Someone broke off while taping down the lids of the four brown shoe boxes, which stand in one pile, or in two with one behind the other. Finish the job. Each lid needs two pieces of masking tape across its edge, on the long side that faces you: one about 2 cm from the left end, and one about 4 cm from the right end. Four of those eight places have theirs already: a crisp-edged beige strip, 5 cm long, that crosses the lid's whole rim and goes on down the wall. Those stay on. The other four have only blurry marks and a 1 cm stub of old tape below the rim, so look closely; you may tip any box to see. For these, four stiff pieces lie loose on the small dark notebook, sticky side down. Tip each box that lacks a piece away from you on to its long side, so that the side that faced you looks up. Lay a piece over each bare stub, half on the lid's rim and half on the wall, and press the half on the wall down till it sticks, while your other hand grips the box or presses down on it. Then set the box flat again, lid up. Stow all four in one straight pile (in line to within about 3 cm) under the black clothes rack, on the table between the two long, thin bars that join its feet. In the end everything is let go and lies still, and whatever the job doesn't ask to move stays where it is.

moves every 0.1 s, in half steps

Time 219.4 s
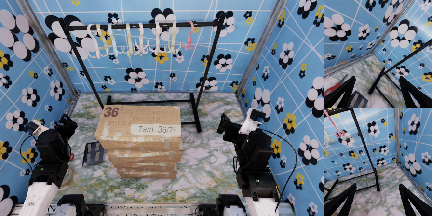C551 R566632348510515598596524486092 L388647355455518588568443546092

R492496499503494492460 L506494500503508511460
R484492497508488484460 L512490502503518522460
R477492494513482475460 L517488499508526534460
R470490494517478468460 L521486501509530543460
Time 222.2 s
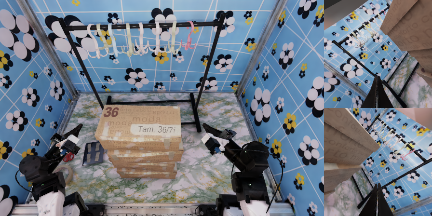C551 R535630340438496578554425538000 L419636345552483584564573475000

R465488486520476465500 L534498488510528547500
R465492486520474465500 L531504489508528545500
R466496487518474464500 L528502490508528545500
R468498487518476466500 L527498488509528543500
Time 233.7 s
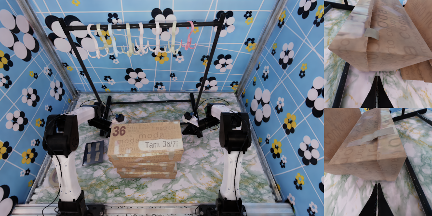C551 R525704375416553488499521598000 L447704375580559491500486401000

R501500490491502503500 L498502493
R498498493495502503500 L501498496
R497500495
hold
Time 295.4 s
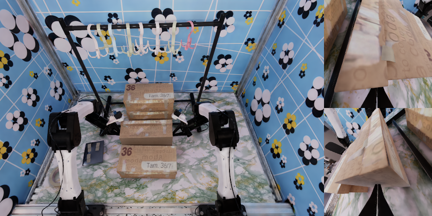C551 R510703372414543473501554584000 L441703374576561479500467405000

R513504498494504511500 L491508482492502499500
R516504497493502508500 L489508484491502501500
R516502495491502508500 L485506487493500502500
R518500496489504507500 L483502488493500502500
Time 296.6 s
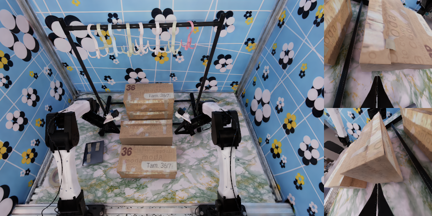C551 R514702374413542476500550587000 L438702376576562483500473404000

R507506485486502504500 L493504477487500500500
R507506485486502504500 L495504477487500500500
R506506487486502504500 L495504477487500500500
R503504491489502503500 L498506480489500501500
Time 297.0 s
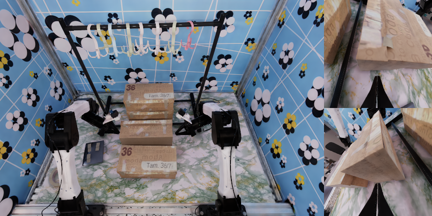C551 R515702373412541474500553585000 L437702375577562482500472404000

R500500494493500502500 L499504485491502501500
R497496497 L501504492
R498496499
hold
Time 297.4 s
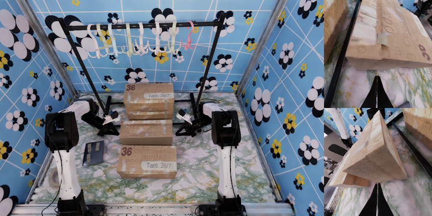C551 R515702372412539473500556583000 L437702373576561479500468405000

L501504503
L501504503
hold
hold
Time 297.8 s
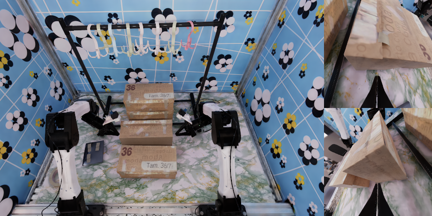C551 R515702372412539473500556583000 L437702373576561479500467405000

hold
L501498504
L501498504
hold
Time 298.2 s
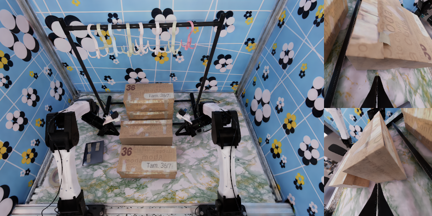C551 R515702372412539473500556583000 L437703373576561479500468405000

hold
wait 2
R508480494490508499500 L494502498499490502536
R516458489480516496500 L487504496501480504536
R518430483470526494500 L478504491499468508524
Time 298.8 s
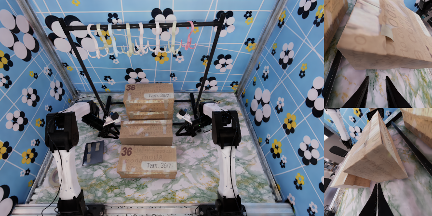C551 R516702371412539474503560580000 L436705371576561479503465407034

R519402481469532492500 L470494496504460512500
R513400487477530494500 L471482511511462512500
R494400494479530493500 L470484513512462515500
R478410495479532493500 L469492511510460516500
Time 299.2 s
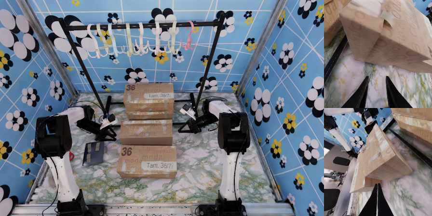C551 R518688369410540482517570570000 L433705369575566492521465409035

R473426498481530494500 L469496504506462515500
R453430501484532497500 L464494507508458515500
R435436506485534499500 L461494508509454518500
R442452508489528501500 L468494508508462513500
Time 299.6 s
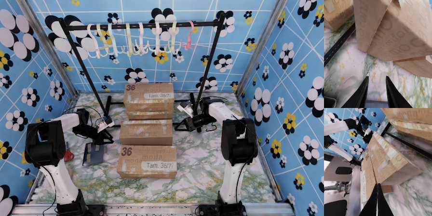C551 R511680366410542489528576558000 L428705366570571504540466415035

R454482512491528501500 L465494510508458515500
R468512515491530501500 L461496510507454517500
R482530504494522500500 L456500500506446519500
R490524505504512499500 L452496505508444521500
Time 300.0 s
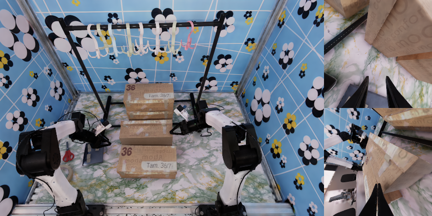C551 R506684364409542494535582545000 L424707363562577516558469425035

R496512513513506498500 L450496511508442521500
R500514513514504496500 L449498515508440521500
R504520508511504493500 L448500512508438520500
R507530504506504487500 L448500512508438520500
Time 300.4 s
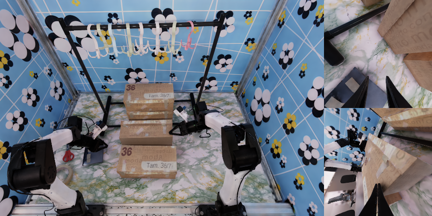C551 R506686364409540495534582546000 L419708360548583528578474443035

R507528504506504487500 L449498515508438520500
R507528504505504485500 L449498519508440520500
R507528504504504487500 L461494521510454516500
R507528504504504487500 L466494520510456516500
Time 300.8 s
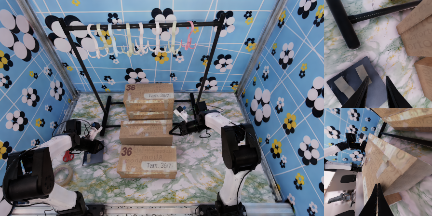C551 R506686364409540495534582546000 L413710359534587535590480463035

R507528504504504487500 L471492518511458516500
R507528504504504487500 L474492515512460515500
R508526503504504487500 L472492516511456516500
R508526503506504487500 L468492519513452519500
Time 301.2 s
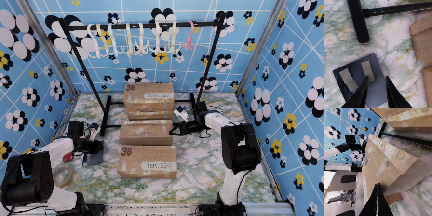C551 R506686364408540495533582546000 L411711359520590538597487480035

R508526503504504487500 L473492518514458515500
R508526503504504487500 L475492519515454520500
R508526503504504487500 L476490522514450521500
R508526503504504487500 L480488521515460518500
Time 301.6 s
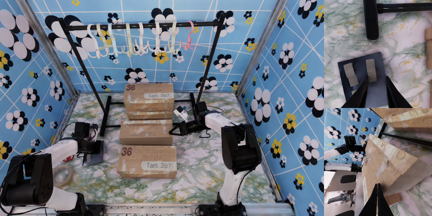C551 R506686364408539495533582546000 L410713358506592539600496496035

R508526503504504487500 L479486520515470511500
R508526503504504487500 L479484520516478508500
R508526503503502484500 L484484518515484505500
R508526503505502485500 L488484517516488503500
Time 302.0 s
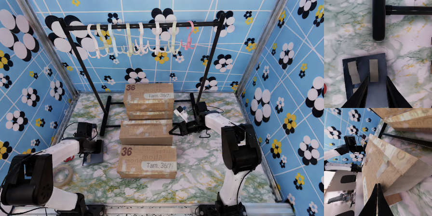C551 R506686364408539496533582546000 L409713359499592540600499504035

R508526503505504485500 L490486518516492503500
R508526503503504484500 L492486516515494501500
R508526503503502484500 L495486515510496501500
R508526503505502485500 L498490512508498501500
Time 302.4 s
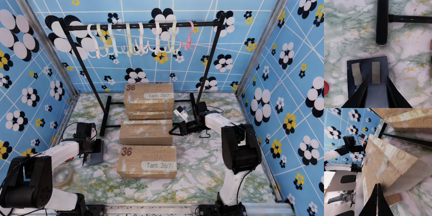C551 R506686364408539496533582546000 L408711360497590544600500507035

R508526503505502485500 L500496506
R508526503505504485500
R508526503505504485500
R508526503503502484500 L501502496
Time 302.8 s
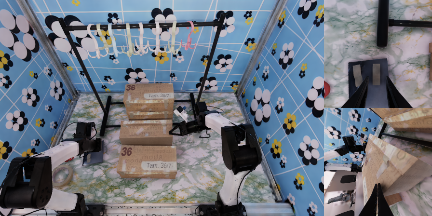C551 R506686364408539496533582546000 L408711361497589546600500508035

R508526503503502484500 L501502496
R508526503503502484500 L501502496
R508526503505502485500
R508526503505504485500
R508526503503502484500
R508526503503502484500
R508526503503502484500 L498504499
R508526503505502485500 L496506501
R508526503503502484500 L497512501500500500500
R508526503503504484500 L497518501
R508526503505502485500 L497522501
R508526503505502485500 L499524504
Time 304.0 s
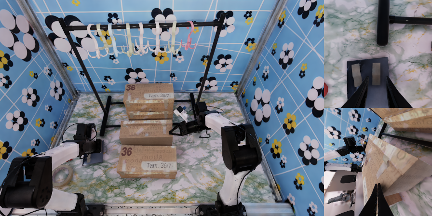C551 R506686364408539496533582546000 L408713361497589546600500508035

R508526503505502485500 L498524506
R508526503503502484500 L498524506
R508526503503504484500 L498524506
R508526503503502484500 L498526506
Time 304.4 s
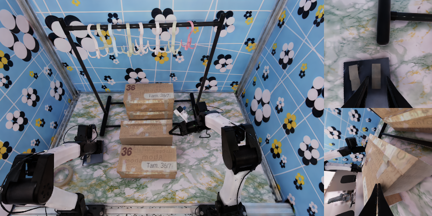C551 R506686364408539496533582546000 L408715361497588547600500508035

R508526503505502485500 L500500500
R508526503505502485500 L500500500500500500500
R508526503503502484500
R508526503503502484500
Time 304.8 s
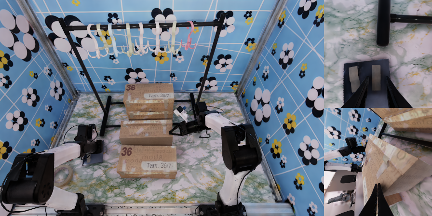C551 R506686364408539496533582546000 L408715362497588548600499508035

R508526503503504484500 L501502498500500500477
R508526503503502484500 L501502498500500500477
R508526503503502484500 L500502500500500500486
R508526503505502485500
